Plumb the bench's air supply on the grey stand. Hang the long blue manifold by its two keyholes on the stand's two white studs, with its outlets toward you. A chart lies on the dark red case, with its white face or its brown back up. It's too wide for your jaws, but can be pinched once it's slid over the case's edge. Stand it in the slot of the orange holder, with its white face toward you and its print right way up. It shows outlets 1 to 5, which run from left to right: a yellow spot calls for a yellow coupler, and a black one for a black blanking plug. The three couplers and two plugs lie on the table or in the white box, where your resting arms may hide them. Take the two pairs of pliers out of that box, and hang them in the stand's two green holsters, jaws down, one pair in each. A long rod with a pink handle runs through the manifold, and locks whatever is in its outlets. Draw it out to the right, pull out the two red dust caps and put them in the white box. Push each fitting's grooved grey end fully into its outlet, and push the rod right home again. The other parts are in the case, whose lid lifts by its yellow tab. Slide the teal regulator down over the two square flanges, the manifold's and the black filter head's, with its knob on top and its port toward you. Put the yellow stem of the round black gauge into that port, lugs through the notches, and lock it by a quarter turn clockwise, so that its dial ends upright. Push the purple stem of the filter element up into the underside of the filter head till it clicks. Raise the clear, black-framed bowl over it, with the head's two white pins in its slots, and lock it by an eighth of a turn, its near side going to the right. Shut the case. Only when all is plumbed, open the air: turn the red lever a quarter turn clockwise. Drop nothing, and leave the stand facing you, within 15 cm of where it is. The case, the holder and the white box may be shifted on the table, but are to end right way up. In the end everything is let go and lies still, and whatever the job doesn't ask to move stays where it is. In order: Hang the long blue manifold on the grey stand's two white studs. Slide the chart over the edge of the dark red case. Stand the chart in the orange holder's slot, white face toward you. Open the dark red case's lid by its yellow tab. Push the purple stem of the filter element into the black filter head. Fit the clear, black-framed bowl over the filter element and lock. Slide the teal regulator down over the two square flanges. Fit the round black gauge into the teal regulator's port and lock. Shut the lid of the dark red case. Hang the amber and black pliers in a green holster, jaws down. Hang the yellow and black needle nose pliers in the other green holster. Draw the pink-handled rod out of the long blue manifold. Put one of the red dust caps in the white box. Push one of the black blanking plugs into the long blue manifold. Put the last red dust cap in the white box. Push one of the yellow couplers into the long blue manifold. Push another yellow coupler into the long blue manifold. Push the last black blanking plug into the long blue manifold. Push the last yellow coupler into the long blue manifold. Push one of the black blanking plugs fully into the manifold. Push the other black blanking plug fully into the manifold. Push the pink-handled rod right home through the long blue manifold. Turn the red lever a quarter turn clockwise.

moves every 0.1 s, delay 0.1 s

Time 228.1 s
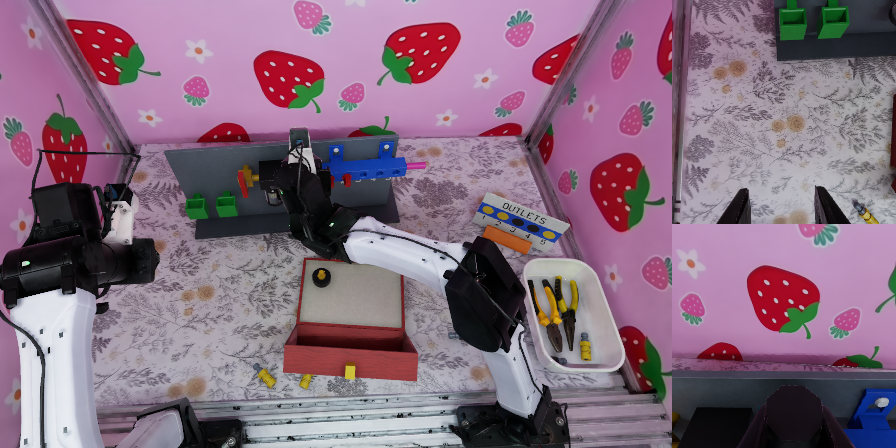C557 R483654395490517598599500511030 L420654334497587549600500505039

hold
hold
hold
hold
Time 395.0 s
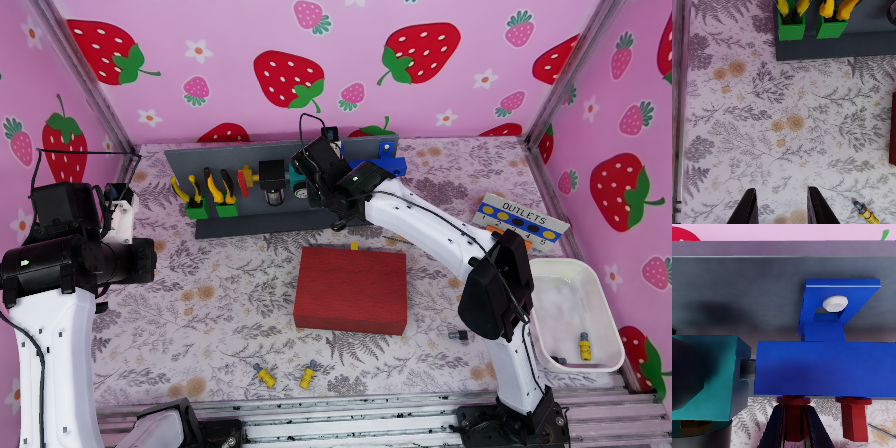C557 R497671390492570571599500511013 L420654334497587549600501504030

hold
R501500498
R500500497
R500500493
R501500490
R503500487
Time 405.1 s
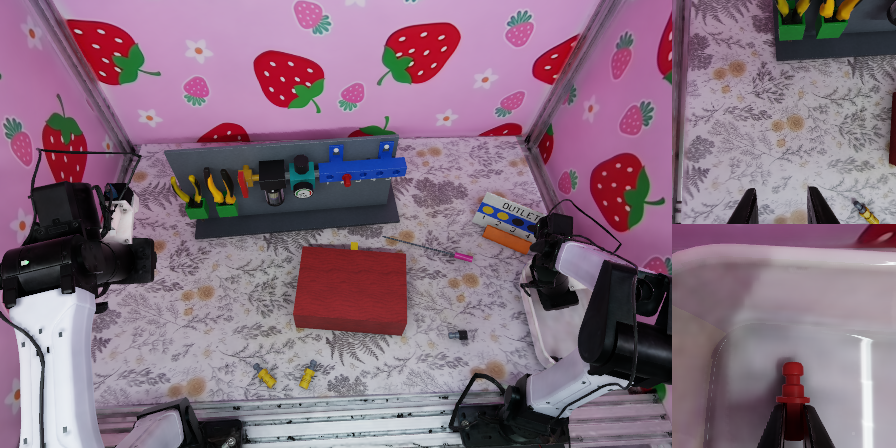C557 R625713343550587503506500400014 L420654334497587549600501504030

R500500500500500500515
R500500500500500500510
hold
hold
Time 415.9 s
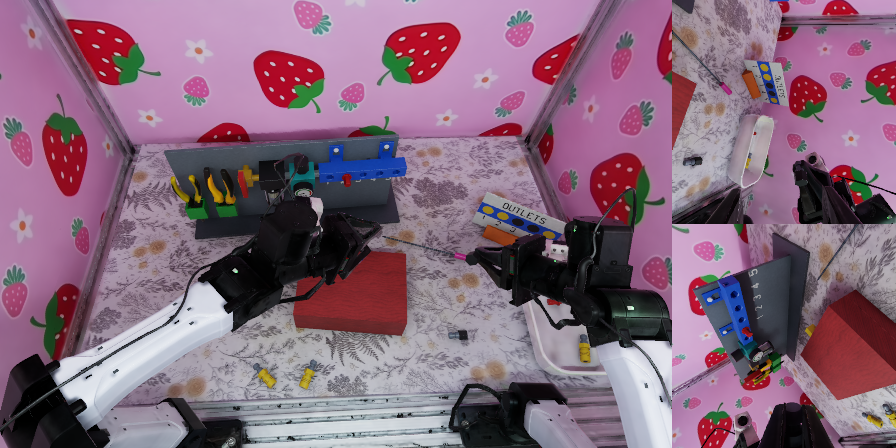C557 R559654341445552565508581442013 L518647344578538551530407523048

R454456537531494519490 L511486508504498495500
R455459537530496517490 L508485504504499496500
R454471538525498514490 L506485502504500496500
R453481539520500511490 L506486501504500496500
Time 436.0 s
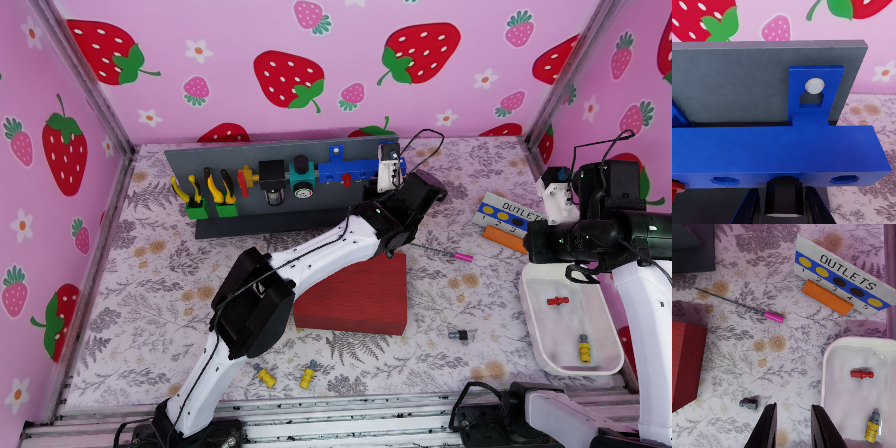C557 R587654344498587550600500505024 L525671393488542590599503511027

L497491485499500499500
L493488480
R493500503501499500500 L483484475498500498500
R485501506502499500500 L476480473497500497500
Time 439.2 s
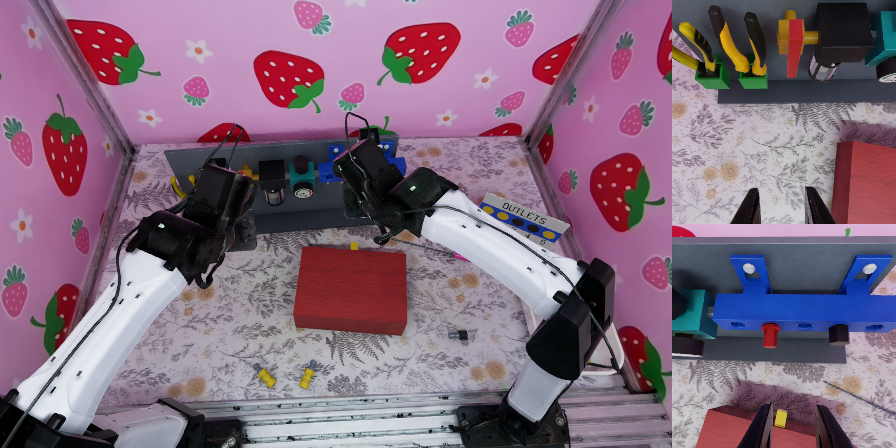C557 R511658376490570570599502513029 L451656352492580560599502511027

R492513516500503498500 L475504477491506498500
R491513522501503498500 L466502475490505498500
R492512520501503499500 L463500474492505498500
R495510517 L467500473493507498500
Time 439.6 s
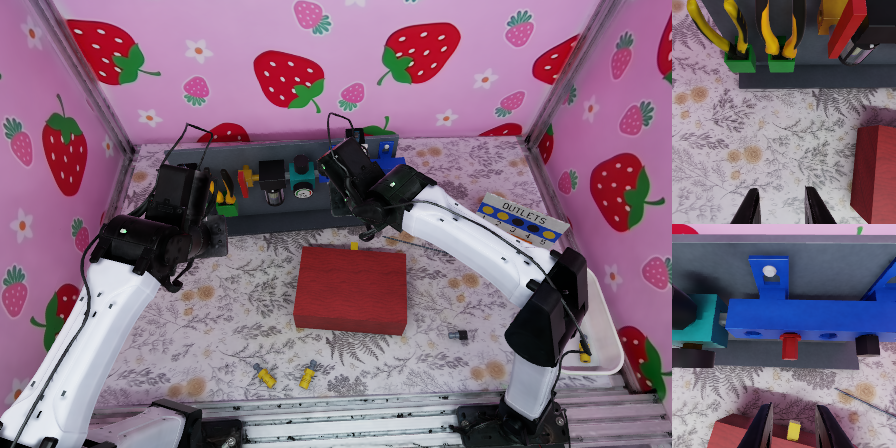C557 R507663379491571569599500513029 L439656346492584554599502511027

R499505514502502500500 L470498475494508498500
R499502512503502500500 L483500481495508498500
R498502510 L487500484497508498500
R498503508 L489498486499507497500
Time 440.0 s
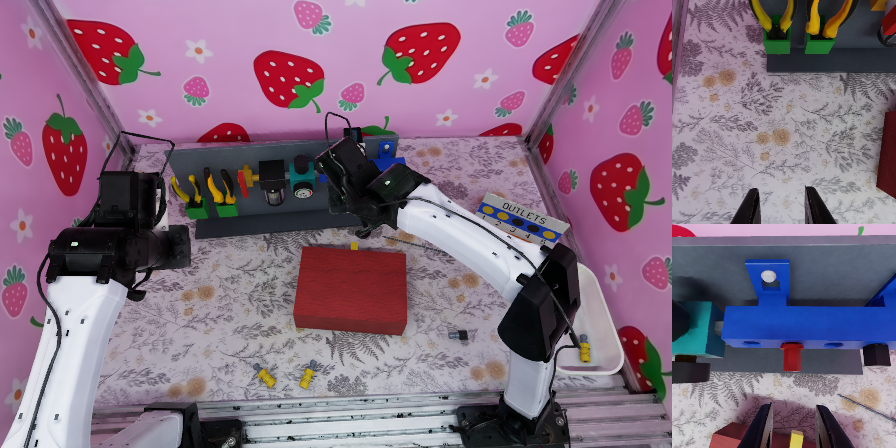C557 R507663381491570570599501512029 L430656340493587549600503509027

R499504507 L486496487500505497500
R500505507 L488496488500505497500
R500505507 L493497491500506497500
R500504506 L495497493501506497500
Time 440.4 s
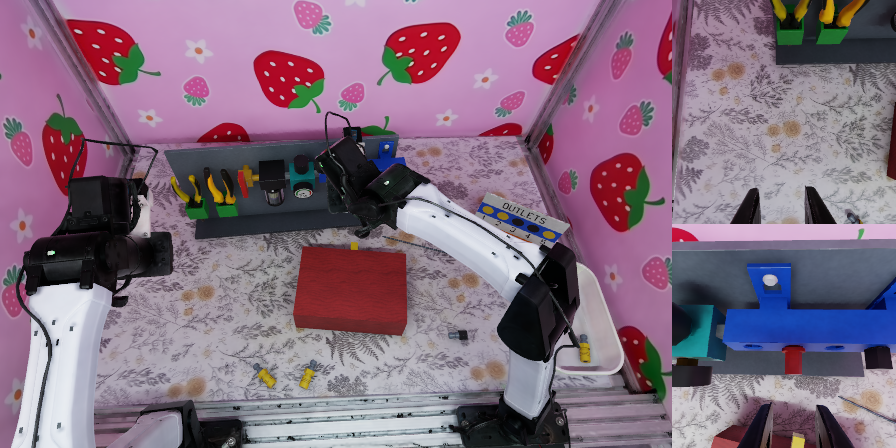C557 R507664381491570571599501511029 L423656337493588548600503509027

R500501504 L498495494502505497500
R500496503 L499494495502505497500
R500495502 L499494495502504497500
R500497501 L497494496502504497500
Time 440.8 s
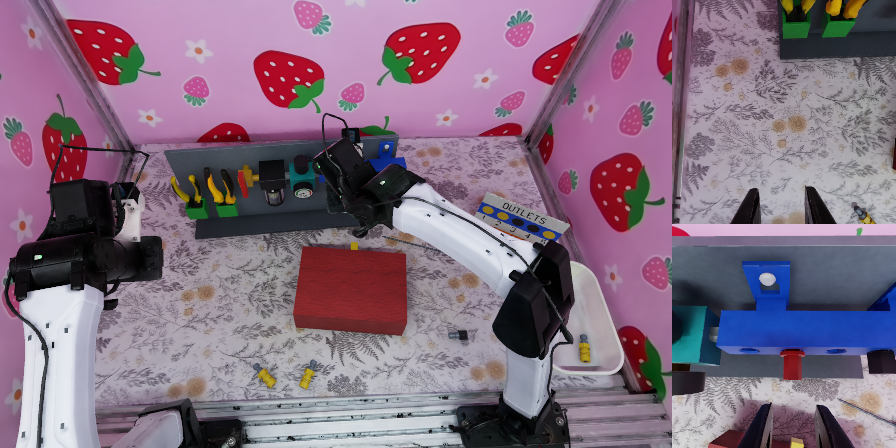C557 R507664383493570571599500511029 L420655335494588547600503508027

L498494497503504498500
L501494498503504498500
L504495499503504497500
L505495500503503497500
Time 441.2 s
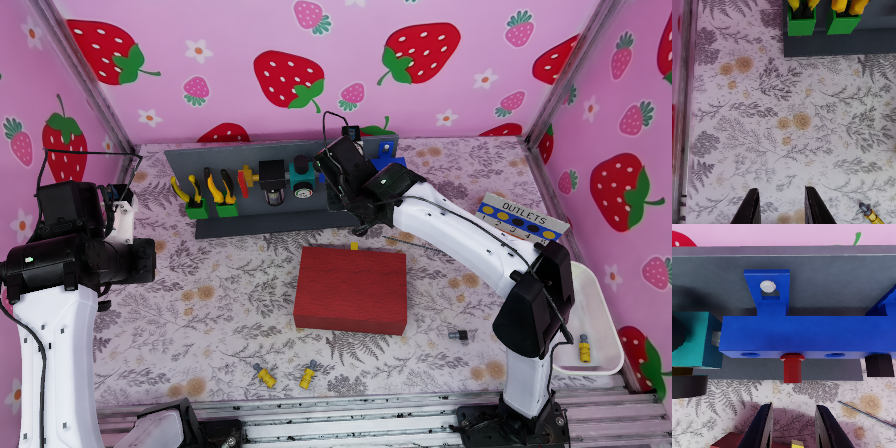C557 R507664383493569572599500510029 L419655334494588547600503507027

L504495500503502497500
L505495500503502497500
L505495500503502497500
L504496500502502498500
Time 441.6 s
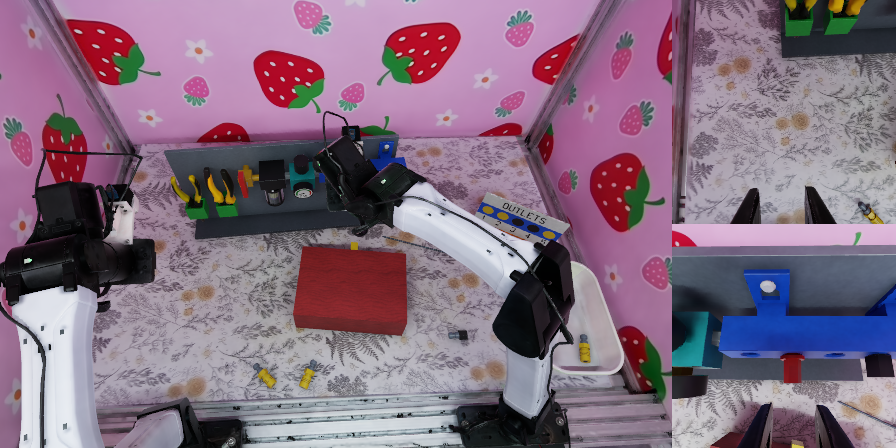C557 R507664383493569572599500510029 L419655334496588548600502506027

L502497500
L501498501
hold
hold
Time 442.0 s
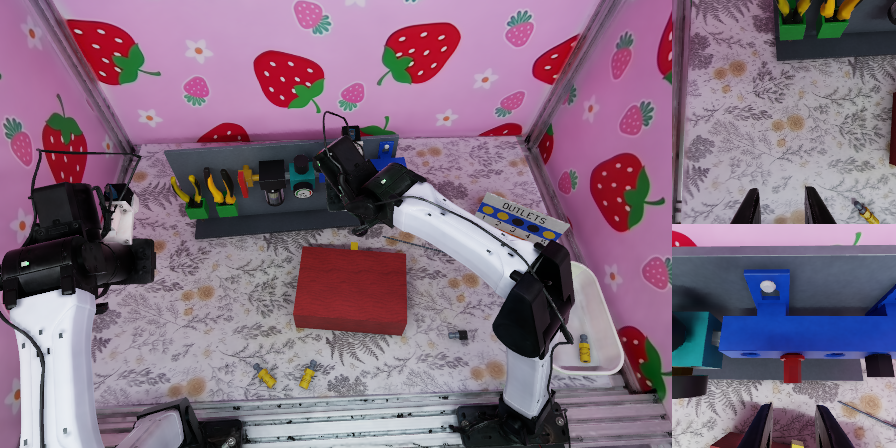C557 R507664383493569572599500510029 L420654334497587549600501504027

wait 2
R500502500
R500503502
R500507506
R499510510
R498513513
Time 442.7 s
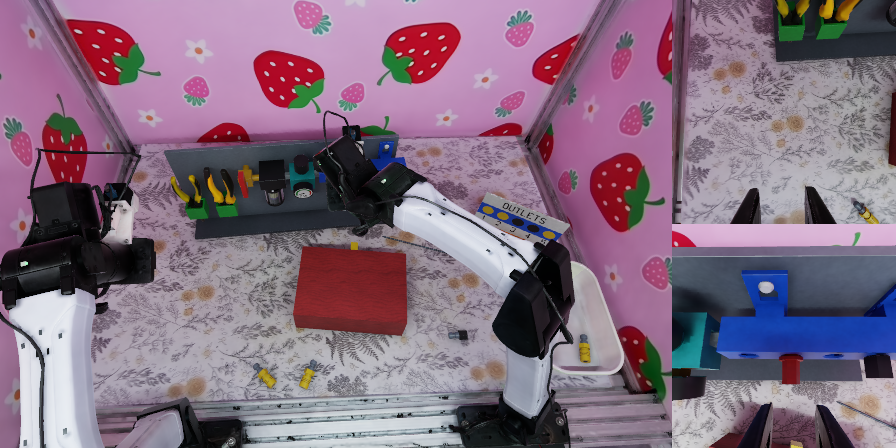C557 R508665384493570572600499510029 L420654334497587549600501504027

R496514513
R495510511
R494507509500498502500
R494505509500498502500
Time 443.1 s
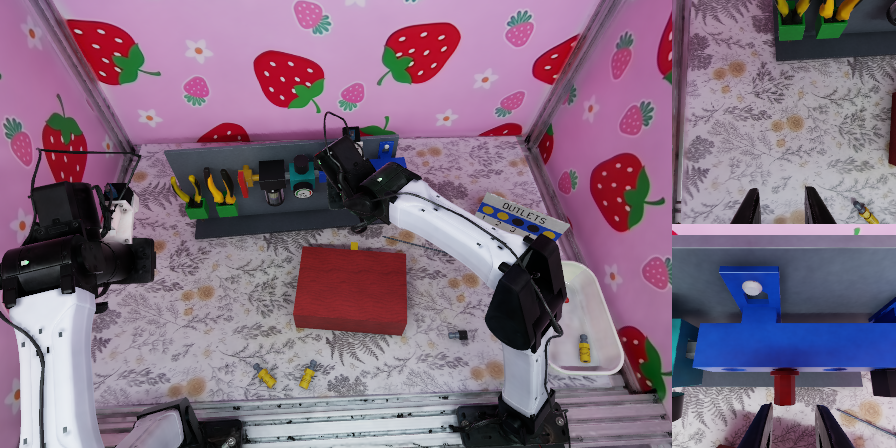C557 R508669387495570571600498509029 L420654334497587549600500504027

R494505509500498502500
R494505508
R494503507501498503500
R494500507501498503500
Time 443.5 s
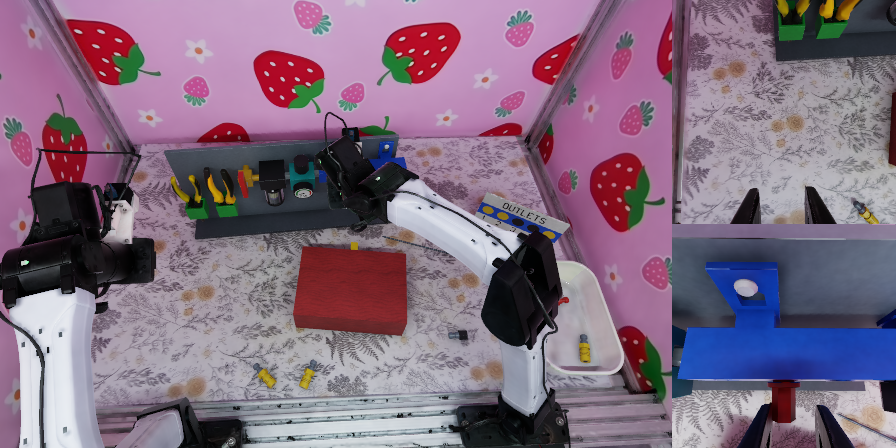C557 R508671389495571570599498510029 L420654334497587549600500504027

R494499506501499503500
R495501504
R495501502
R495499502
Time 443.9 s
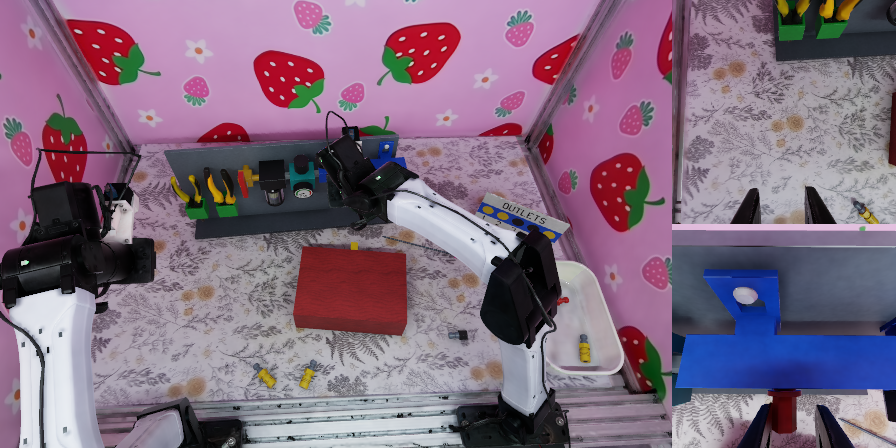C557 R508672390494570571599498510029 L420654334497587549600500504027

R495498502
R495499502
R496499502
R496499501
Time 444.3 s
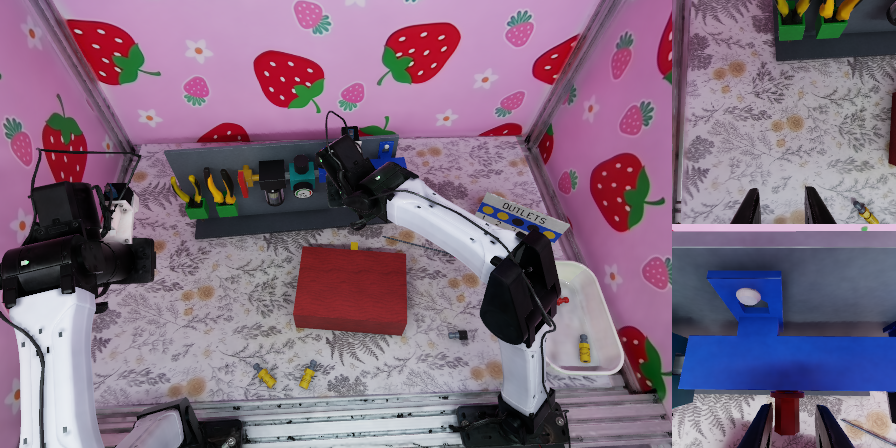C557 R507672390493570571599499511029 L420654334497587549600500504027

R498498501
R499498501
R499498501
hold
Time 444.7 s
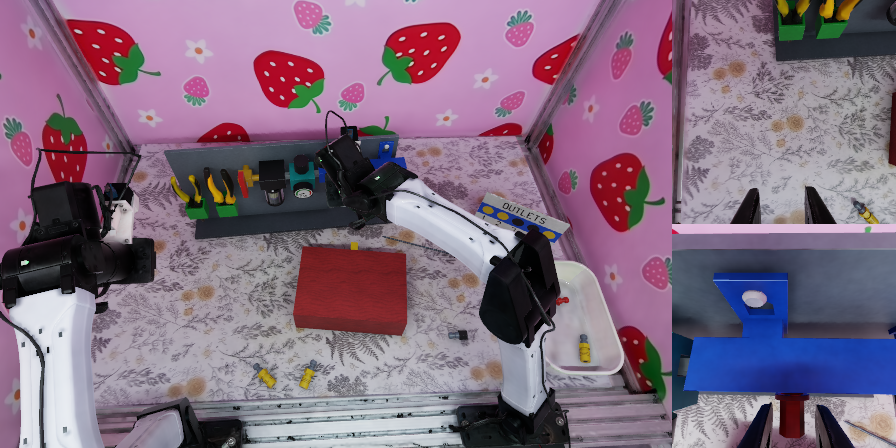C557 R506671390492570571599500511029 L420654334497587549600500504027

hold
hold
hold
R500501499500500499494
R501501499500500499494
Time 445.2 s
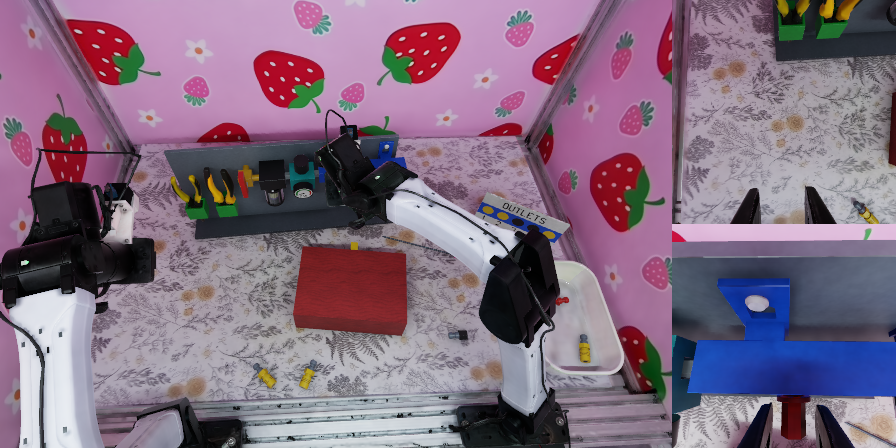C557 R506671390492570571599500511027 L420654334497587549600500504027

R501500499500500499488
R501500499500500500488
R501500499500500500489
R501500500500500500492
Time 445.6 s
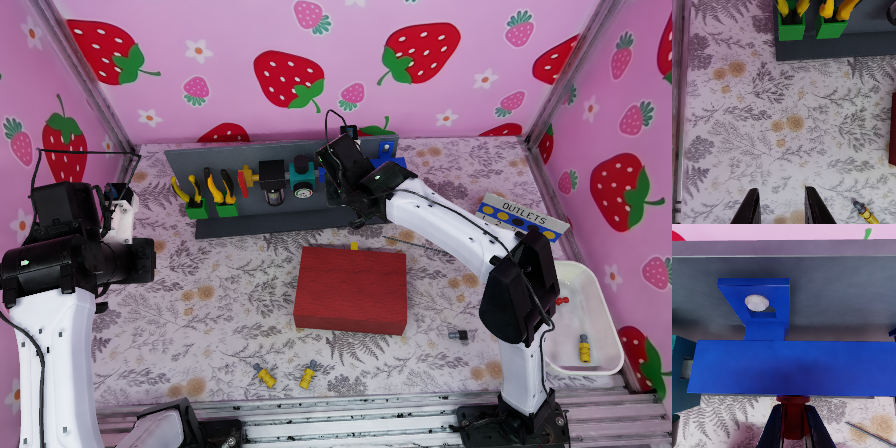C557 R506671390492570571599500511014 L420654334497587549600500504027

R501500500500500500495
R501500499500500500495
R500500500500500500504
R500500499
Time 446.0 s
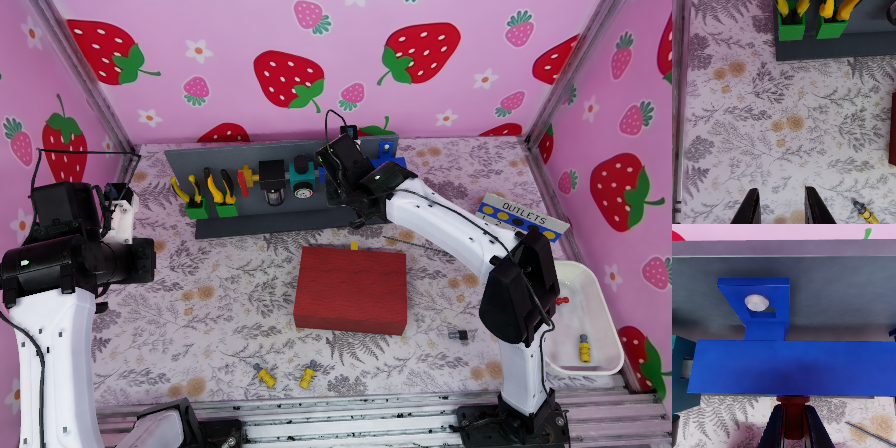C557 R506671390492570571599500511014 L420654334497587549600500504027

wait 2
R500500498
R500500497
R500501493
R501501490
R503501487
R503501483
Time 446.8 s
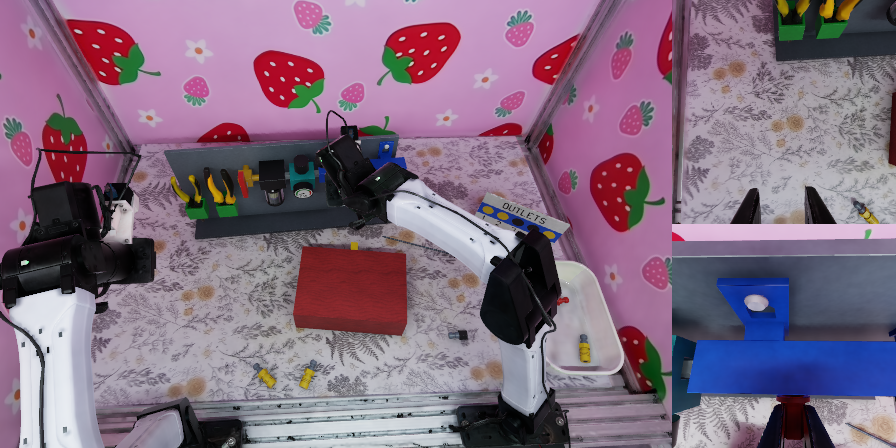C557 R506671390491569572599501511014 L420654334497587549600500504027

R504501479
R504501477497500498500
R504501475496499497500
R505501472495499497500
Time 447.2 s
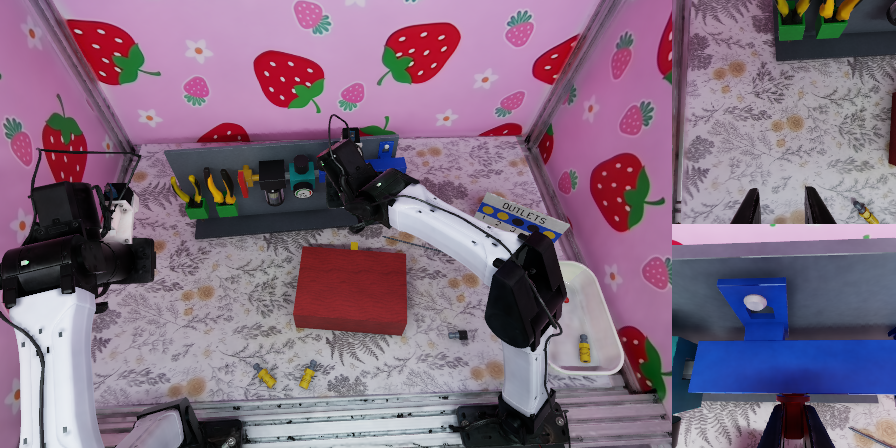C557 R506671390491566574599503510014 L420654334497587549600500504027

R505502470495499496500
R505501469494499496500
R505501469494498495500
R505503469493498495500
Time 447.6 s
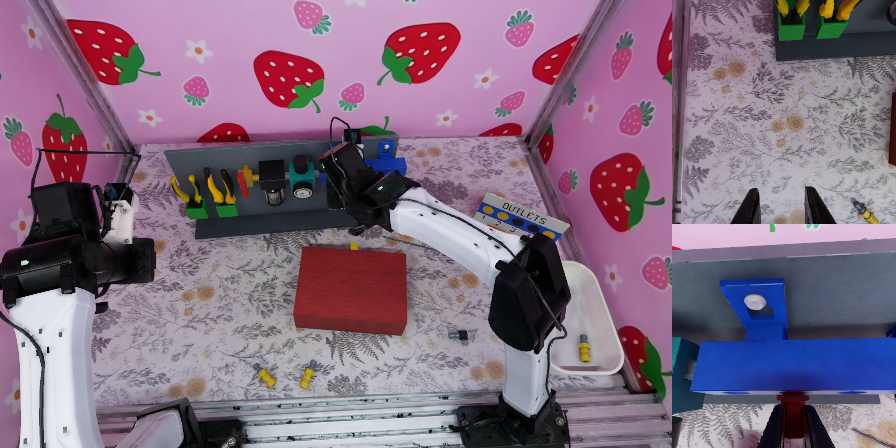C557 R506671390490565576599504509014 L420654334497587549600500504027

R505503469493498495500
R505503470493498495500
R505504470492498494500
R505504470492497494500
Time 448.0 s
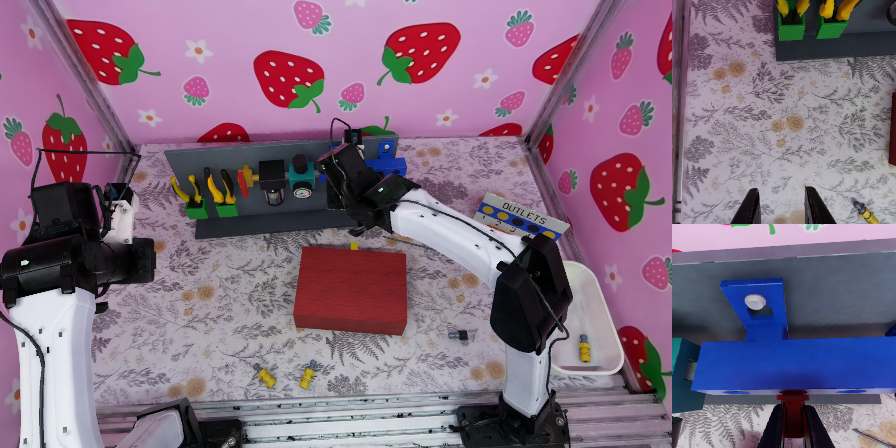C557 R506670390490564576599505509014 L420654334497587549600500504027

R505504470492497494500
R505504470492497494500
R505504470492497494500
R505504470492497494500
R505504470492497494500
R505504470492497494500
R505504470492497494500
R505504470492497494500
R505504470492497494500
R500500500500500500500
R500500500500500500500
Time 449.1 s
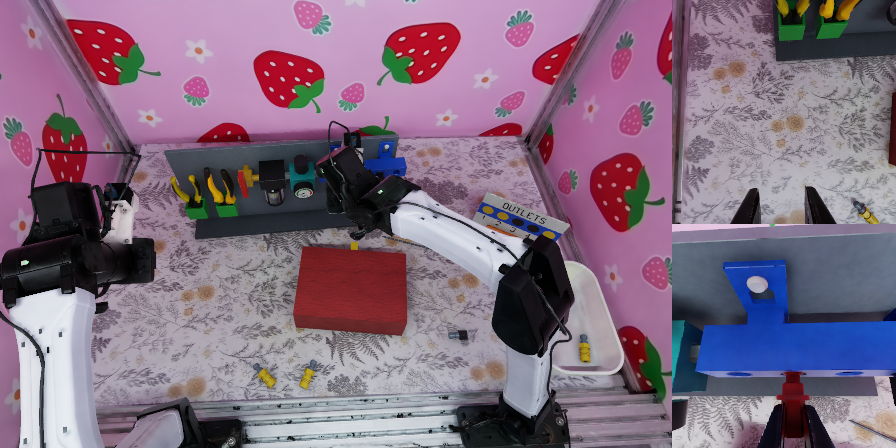C557 R506671386491567574599502510014 L420654334497587549600500504027

R500500506
R499500505
R500500506
R500501503
R499500499
R501501490
R504500481501502501500
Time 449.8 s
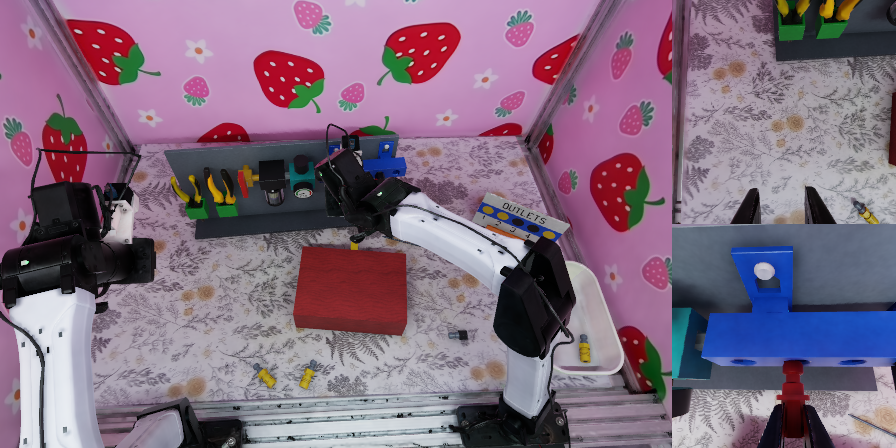C557 R506672385491567574599502510014 L420654334497587549600500504027

R522500472498511504500
R536494468497519507500
R555492468495529509500
R568496469492536509500
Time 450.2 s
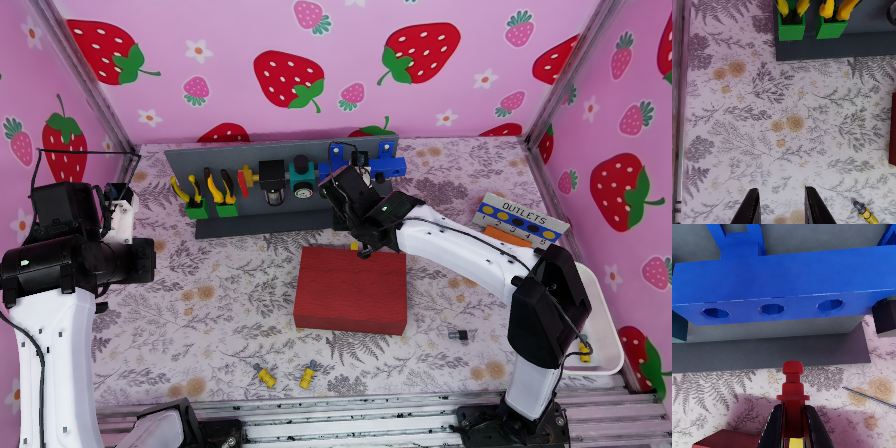C557 R513674376496570571600507499014 L420654334497587549600500504027

R574504468490539509500
R578510466488540508500
R579512463487541507500
R577510461487540507500
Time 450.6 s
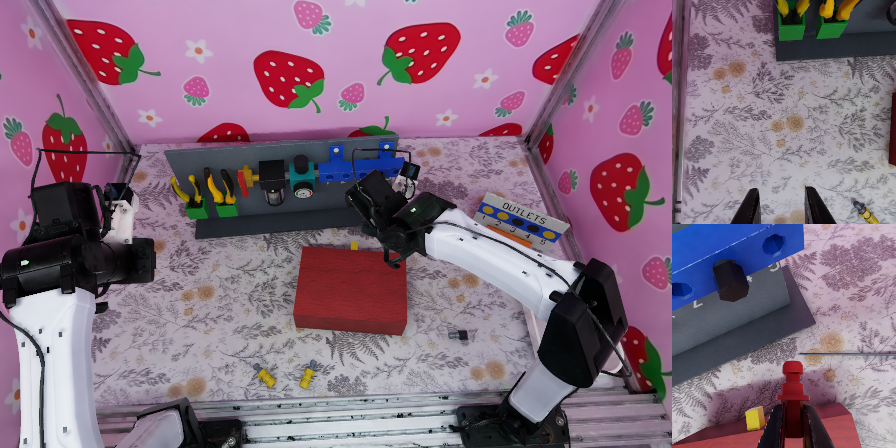C557 R533676368513578562591515462014 L420654334497587549600500504027

R575509459487540507500
R574510457486539507500
R572511456486538508500
R571511455485538508500
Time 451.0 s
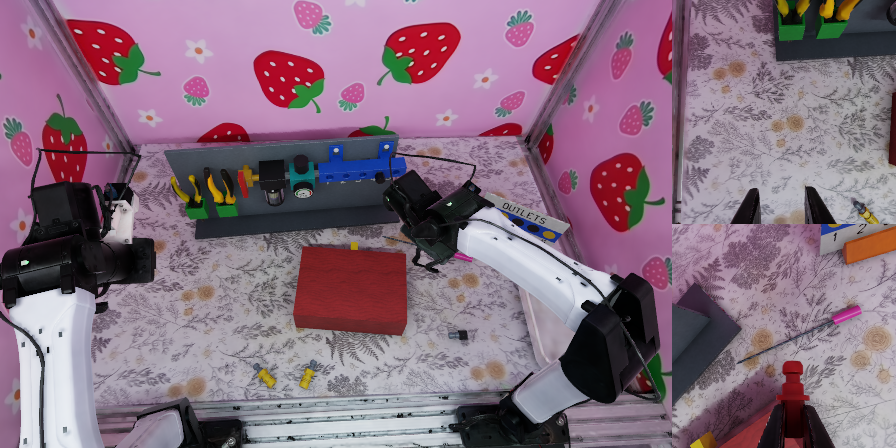C557 R553678361525584547571517432014 L420654334497587549600500504027

R569511453484537508500
R566511453484536509500
R564511452484533508500
R562511451485530508500
